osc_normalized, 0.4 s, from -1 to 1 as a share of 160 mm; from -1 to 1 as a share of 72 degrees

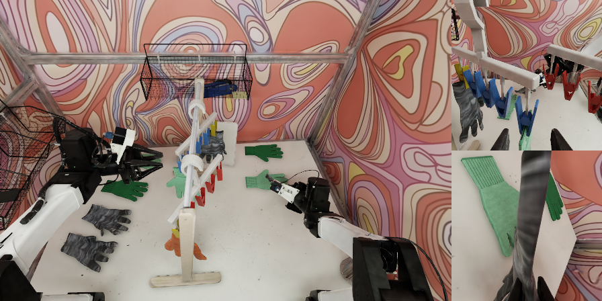R 390 -295 105, 82 13 -55, 55 -43 71, 15. L 326 141 341, 17 -98 -4, -98 -17 2, 37. Camera -62 -29 807, 68 -3 -74, -1 -100 3

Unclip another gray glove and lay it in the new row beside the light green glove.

[-0.145, 0.254, -0.202, -0.190, 0.010, 0.078, 1.00, 0.000, 0.000, 0.000, 0.000, 0.000, 0.000, 0.19]
